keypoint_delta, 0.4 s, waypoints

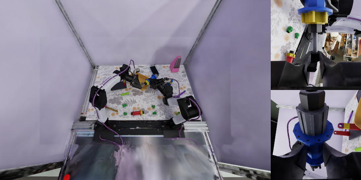R 116 720 524, -58 -16 80, -10 99 13, 34. L 29 720 452, 91 33 -23, 26 -92 -31, 21. Camera 958, -2 86 51, 100 2 0

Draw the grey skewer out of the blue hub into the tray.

R500500500497533505504467496 L485502489495513505506476492
